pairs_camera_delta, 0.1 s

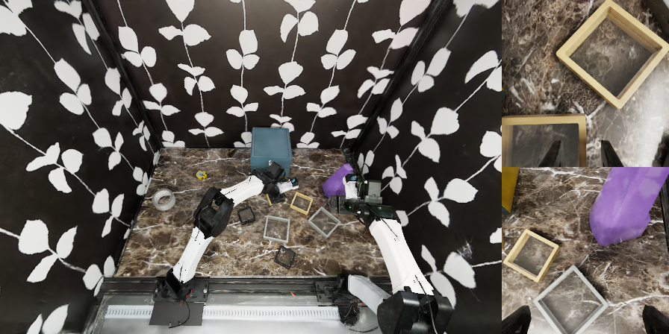R 371 142 829, -1 2 100, 100 1 1, 95. L 149 147 981, 52 43 74, 26 75 -61, 31. Camera 907, 1 -62 -78

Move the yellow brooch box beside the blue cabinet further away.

R: position x=+0 y=+0 z=+0 rotation rx=+0.0 ry=+0.1 rz=+0.0 | L: position x=-1 y=+3 z=+5 rotation rx=+0.1 ry=+0.0 rz=-0.1 grip=-1
